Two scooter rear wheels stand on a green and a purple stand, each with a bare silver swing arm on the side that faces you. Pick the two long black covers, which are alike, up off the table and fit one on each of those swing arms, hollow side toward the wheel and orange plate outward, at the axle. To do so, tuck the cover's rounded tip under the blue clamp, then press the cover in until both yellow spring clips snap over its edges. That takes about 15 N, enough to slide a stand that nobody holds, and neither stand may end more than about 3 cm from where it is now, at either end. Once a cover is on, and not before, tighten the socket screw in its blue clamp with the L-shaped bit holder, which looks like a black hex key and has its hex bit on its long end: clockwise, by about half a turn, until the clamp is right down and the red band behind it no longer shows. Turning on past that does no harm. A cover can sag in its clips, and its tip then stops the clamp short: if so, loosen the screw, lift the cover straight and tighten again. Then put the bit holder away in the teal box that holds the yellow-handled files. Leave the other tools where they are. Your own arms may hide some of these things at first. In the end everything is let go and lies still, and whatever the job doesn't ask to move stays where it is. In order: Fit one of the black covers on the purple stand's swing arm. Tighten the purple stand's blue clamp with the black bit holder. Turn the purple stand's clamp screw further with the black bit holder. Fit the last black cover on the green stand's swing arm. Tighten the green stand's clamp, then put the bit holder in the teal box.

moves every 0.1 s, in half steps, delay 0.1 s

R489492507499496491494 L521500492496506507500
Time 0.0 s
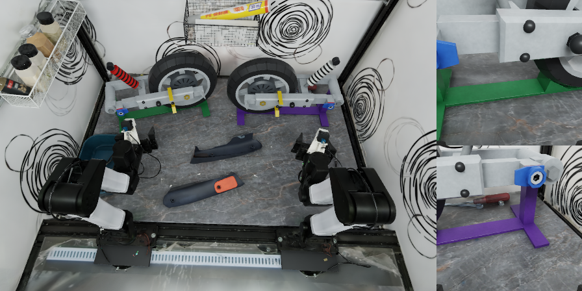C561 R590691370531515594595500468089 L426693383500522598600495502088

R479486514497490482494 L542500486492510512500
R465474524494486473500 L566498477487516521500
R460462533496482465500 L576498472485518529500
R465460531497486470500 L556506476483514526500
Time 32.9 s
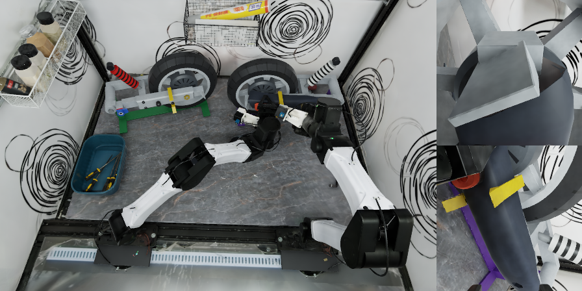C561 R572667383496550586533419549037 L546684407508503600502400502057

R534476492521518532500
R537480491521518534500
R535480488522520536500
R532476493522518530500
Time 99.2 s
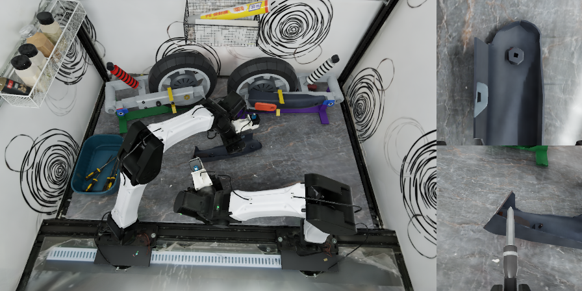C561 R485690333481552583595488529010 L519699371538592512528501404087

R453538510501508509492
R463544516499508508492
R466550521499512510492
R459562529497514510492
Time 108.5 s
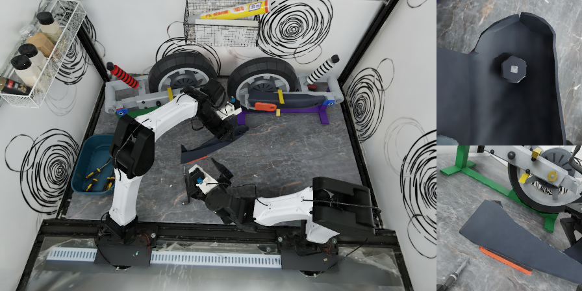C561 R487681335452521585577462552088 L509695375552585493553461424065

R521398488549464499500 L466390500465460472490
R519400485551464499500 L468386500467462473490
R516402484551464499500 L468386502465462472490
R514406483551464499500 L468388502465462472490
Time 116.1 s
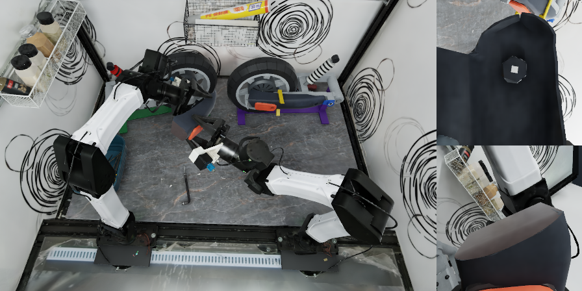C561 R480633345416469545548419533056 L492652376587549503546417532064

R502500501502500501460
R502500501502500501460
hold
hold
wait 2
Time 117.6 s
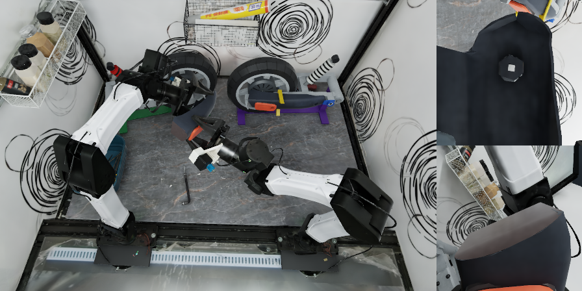C561 R480634345416469545547418533056 L491652376587549503546417532086

R501492498
R501492498
R500492500 L489494501
R502492501 L479488500
R500492500 L465478499
R500494500 L453468502
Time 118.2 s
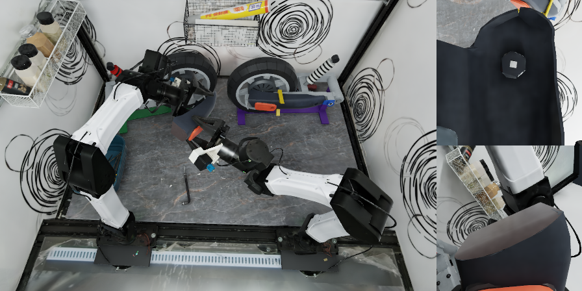C561 R480634345416469545547418533056 L491652375587550502547417532087

R501494498 L440460504
R500494500 L435460500
R500494500 L440468496
R500494500 L446474493
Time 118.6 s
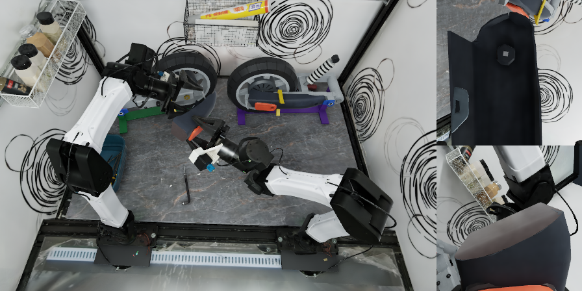C561 R480634345416469545547418533056 L483646377587549504546416530087

R500494500 L461490496504504508495
R500494500 L472504502511504512495
R500494500 L478514510523504520500
R500494500 L474522521533502527500
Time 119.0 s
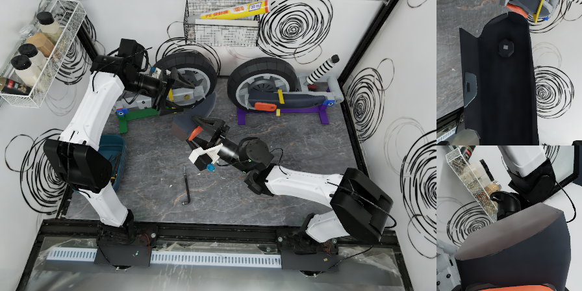C561 R480634345416469545547418533056 L478643376586550504548416527083

R500494500 L471526531540500534500
R500494500 L469524536545500536500
L468522540549500537500
L468520540553502538500
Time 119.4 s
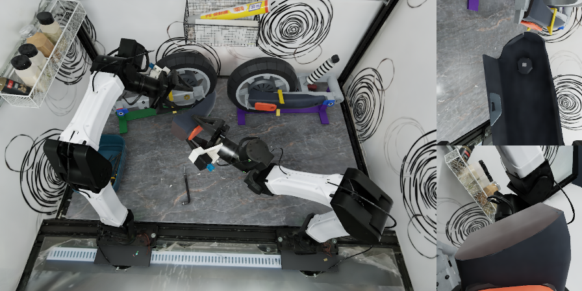C561 R479634345416469544548419533056 L475648380579560511559420513083

L467516538552502540500
L467506538555504539500
R501502504492500506490 L464498539557504539500
R501506511485502514490 L464496539557504539500
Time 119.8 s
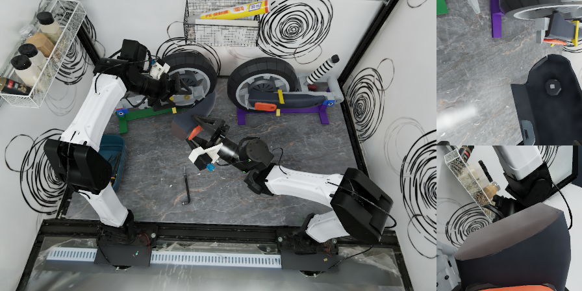C561 R479633345416469544548419533056 L471653385569569521571430495083

R500510519476502524490 L464496541556504541500
R501516530465504531490 L463494543556504541500
R500520532459504535490 L462490547556504541500
R504516533457506541490 L461488549556504541500
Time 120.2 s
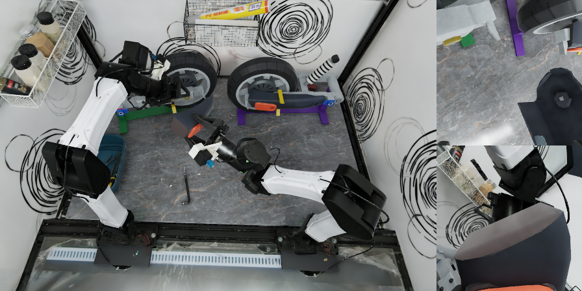C561 R479635348419466548555427540056 L468656389558574533582446478083

R506512533459506543490 L463484549556504541500
R508512534458506545490 L463480549556506541500
R510510535458506547490 L463476549556506543500
R510512535458506547490 L463472549557504544500
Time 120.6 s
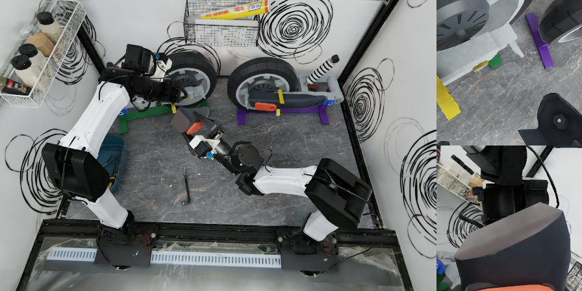C561 R479638352427463557567447551056 L464659394546576546588468464083

R510514535458506547490 L466470548556504543500
R510520535458506547490 L466468548556504543500
R510524535458506547490 L467464550556504543500
R510528535459506548490 L468462548556504543500
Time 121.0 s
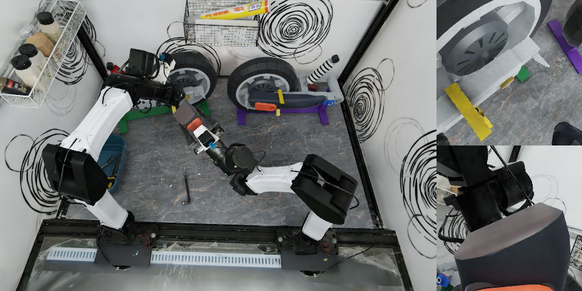C561 R479640357437460566577472557056 L462661399535574558589493455083

R508530534459506548490 L470458547556504543500
R509532532459504548490 L470454547556504543500
R509534532459504548490 L470450547556504543500
R509536532461504549490 L473448546556504543500
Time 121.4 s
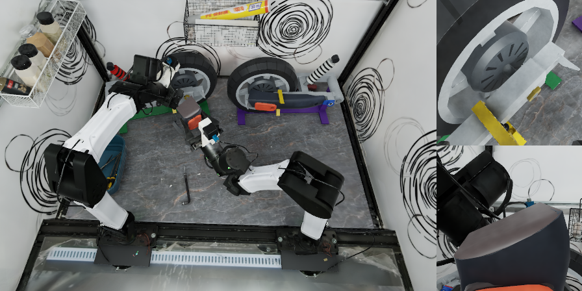C561 R479643362448460575582500557056 L459662404525568569584520450082

R507540532461504549490 L475444545553504544500
R505546529461504549490 L478442543553504544500
R503548528461504549490 L480438544551504544500
R503550528463504549490 L482442543549504545500
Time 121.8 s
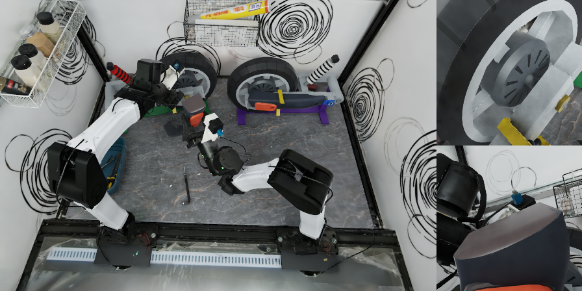C561 R480647367459463583581528552056 L458662409517560579573546449082

R505552529463504549490 L484442543546504546500
R505556529463504549490 L485448546542506547500
R503558528463506549490 L487458546537504548500
R500562527464506547490 L489470549531504548500
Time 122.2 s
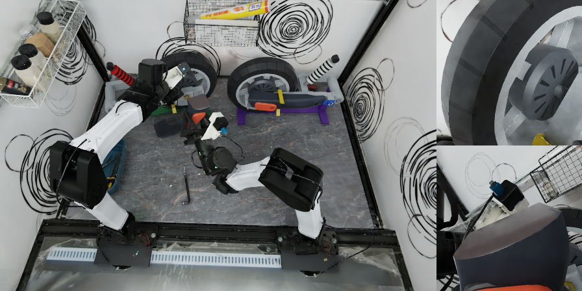C561 R481651371470467589571554544056 L458657414512548587556569455082

R498570527464506545490 L492478544525502540500
R498576527464506545490 L492478539521500532500
R499578529464506545490 L492470533519498519500
R498580527466506546490 L492464531518496510500
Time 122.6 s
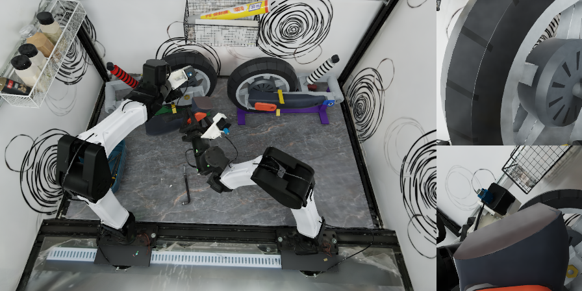C561 R481656375481473594556576533056 L458659418508544589538581456082

R498580527467506544490 L493462536516494503500
R498584527467508544490 L492464539515492499500
R500590527467508544490 L490472549514492496500
R501592530469510545490 L490482558514492496500
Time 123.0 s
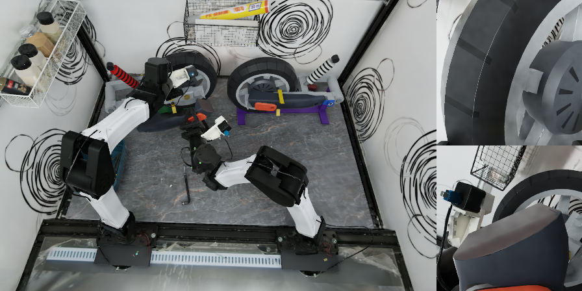C561 R480663379490481598536591521056 L458659421507543590535584457082

R503596530469510543490 L491488560511492497500
R503594528471512537490 L488494551509492497500
R505584523476510530490 L487496540507494498500
R510576522478510522490 L487500527505494497500
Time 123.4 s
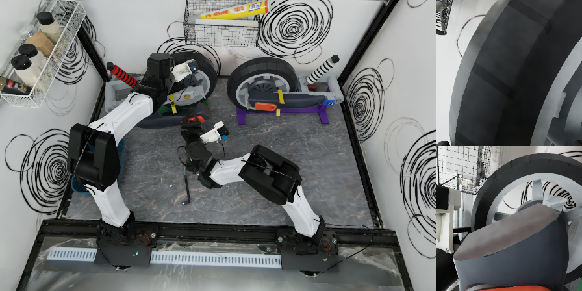C561 R479672382496491599515598510056 L459658428507539592535585461082

R510568520482510517490 L487502521503494497500
R511564518483510513490 L486502517503494497500
R510560516484508510490 L487504515501494498500
R511552510488508505490 L486506510501494498460
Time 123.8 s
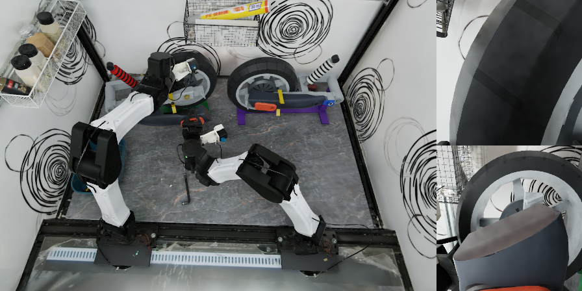C561 R479677385499496600503600504056 L459658429507538592535585462082

R511544506490506499490 L486510506501494498460
R511538506491506495490 L490524499496496499460
R511536504494506494490 L489532494494496500460
R511534504494504494490 L490536491494496500460
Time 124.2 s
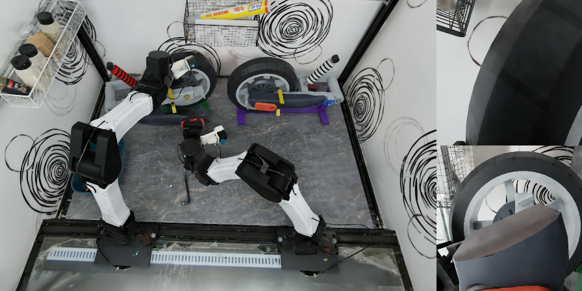C561 R479679385500498600500600502056 L458656431506535593536586465061

R511534504494504494490 L490534491494496500460
R510528503494504494490 L490534491492496499490
R508522502496504494490 L488536492491494501490
R504514499 L488536492489494501490
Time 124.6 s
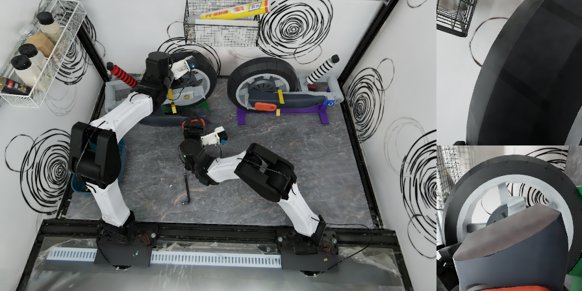C561 R480681386501500600501600500056 L458656431507534594537587466061

R503508499 L488536492489494501490
L488534492489494501490
L486536491489494501490
L488534492489494501490
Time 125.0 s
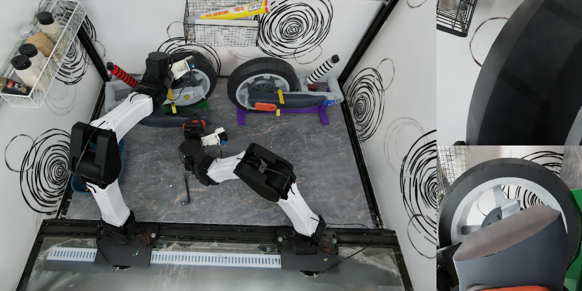C561 R480683386502501600502600499056 L458656431507533594537587467061

R499500510 L488534492489494501490
R498498520499500502490 L488534492489494501490
R495496536501502503490 L488534492489494501490
R490492545 L488534492489494501490
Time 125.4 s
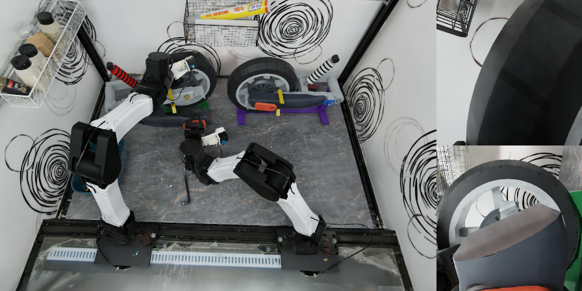C561 R481683387503501600503600498056 L458656431507533594537587467061

R488490536 L488534492489494501490
R486492529501496503490 L488534492489494501490
R483492526 L488534492489494501490
R479492525501494503490 L488534492489494501490
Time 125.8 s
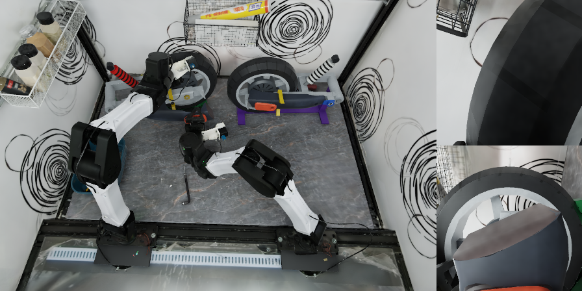C561 R481683393506501600502600499056 L458656431507533594537587467061

R482494524501494503490 L488534492489494501490
R483496522501494503490 L488534492489494501490
R483498522501494503490 L488534492489494501490
R484496518 L488534492489494501490
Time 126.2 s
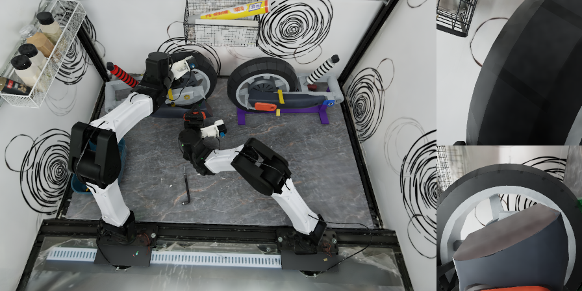C561 R480683396506501600501600499056 L458656431507533594537587467061

R486498517 L488534492489494501490
R488500517 L488534492489494501490
R489502515 L488534492489494501490
R492502512 L488534492489494501490
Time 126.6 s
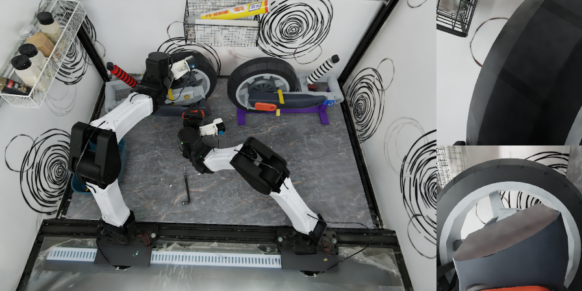C561 R479683398505500600499600500056 L458656431507533594537587467061

R493502508 L488534492489494501490
R494502506 L488534492489494501490
R494502506 L488534492489494501490
R494502506 L488534492489494501490
R496502507 L488534492489494501490
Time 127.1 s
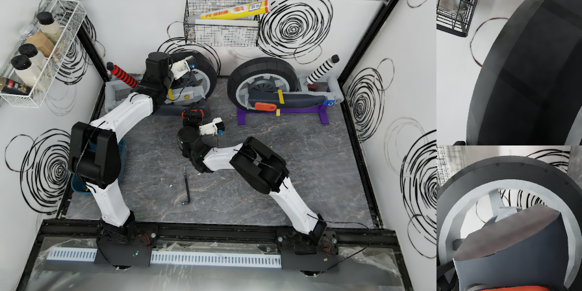C561 R478683399504500600498600500056 L458656431507533594537587467061

R499502504 L488534492489494501490
L488534492489494501490
L488534492489494501490
L488534492489494501490
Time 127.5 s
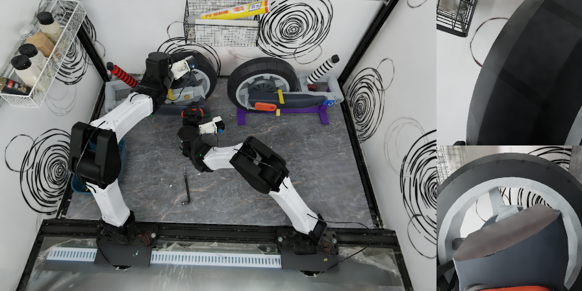C561 R478683399503500600498600500056 L458656431507533594537587467061

R499504504 L488534492489494501490
R497506510 L488534492489494501490
R493508515 L488534492489494501490
R492510518497500495490 L488534492489494501490
R489510513 L488534492489494501490
R486512510 L488534492489494501490
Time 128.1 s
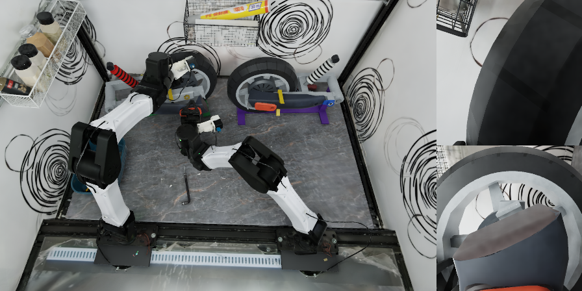C561 R476683401503500600499600500056 L458656431507533594537587467061

R481512507497500497490 L488534492489494501490
R478512503 L488534492489494501490
R477510501497496497490 L488534492489494501490
R477510501499494497490 L488534492489494501490
